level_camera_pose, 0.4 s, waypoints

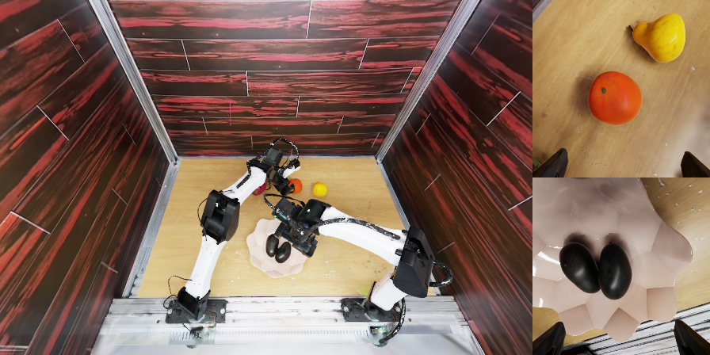R 93 755 302, -11 99 7, 85 13 -52, 89. L 94 790 597, 53 79 30, 50 -1 -86, 89. Camera 897, 0 78 63, 100 0 0
R523689325489599507585513448089 L523697399553579530550499414089

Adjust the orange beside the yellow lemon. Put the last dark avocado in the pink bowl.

R523684326486599508584516449090 L522691398555578531550499414090
